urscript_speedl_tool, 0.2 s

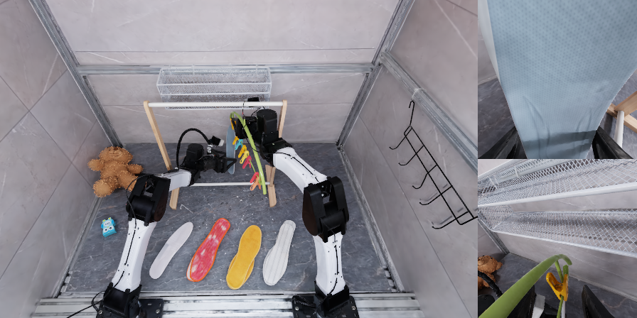R 1 592 717, -53 18 83, 84 24 49, 47. L -43 806 710, 82 26 50, 56 -29 -78, 66. Camera 895, 0 75 66, 100 0 0

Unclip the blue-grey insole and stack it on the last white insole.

speedl(in_tool([-0.011, 0.007, 0.043, -0.04, -0.02, 0.01]), a=5) # right
rq_move(122) # right
speedl(in_tool([0.009, -0.001, 0.001, -0.02, 0.05, 0.04]), a=5) # left
rq_move(81) # left
